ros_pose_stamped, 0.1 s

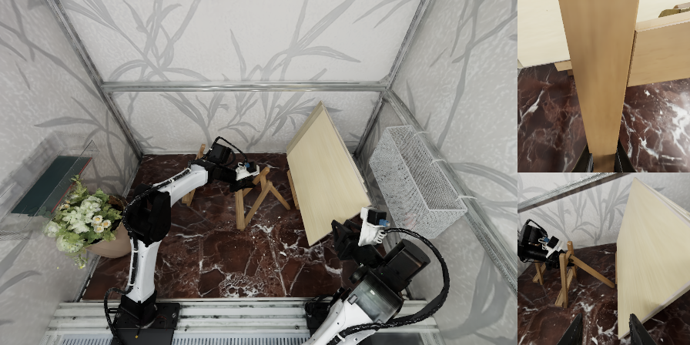R 177 -284 300, 93 26 -27, 18 -94 -30, 41. L 442 -30 140, 12 -79 -60, -99 -3 -16, 18. Camera -119 -57 880, 64 0 -77, 0 -100 0
right_pose: {position: {x: 0.1766, y: -0.2843, z: 0.3004}, orientation: {x: -0.797, y: 0.016, z: -0.578, w: 0.175}}
right_gripper: {position: 0.0410}
left_pose: {position: {x: 0.4424, y: -0.0297, z: 0.1400}, orientation: {x: 0.617, y: -0.646, z: 0.367, w: 0.258}}
left_gripper: {position: 0.0180}

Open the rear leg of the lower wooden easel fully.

right_pose: {position: {x: 0.1856, y: -0.3160, z: 0.2893}, orientation: {x: -0.786, y: 0.098, z: -0.588, w: 0.163}}
right_gripper: {position: 0.0404}
left_gripper: {position: 0.0038}
